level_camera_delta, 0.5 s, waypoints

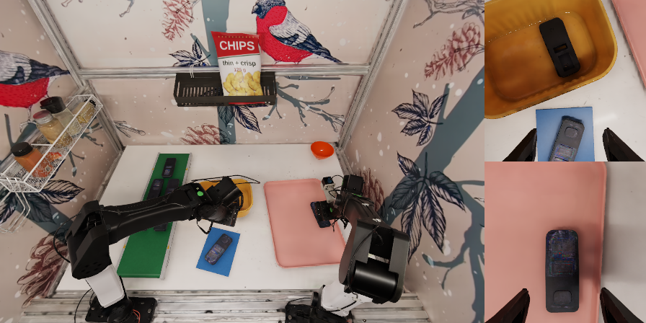R 312 779 461, -5 88 46, 99 -2 16, 66. L -71 723 412, 15 91 39, 96 -4 -27, 62. Camera 847, -1 74 68, 100 1 0

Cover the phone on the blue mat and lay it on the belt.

R500500500500500500499 L516501582493468504499
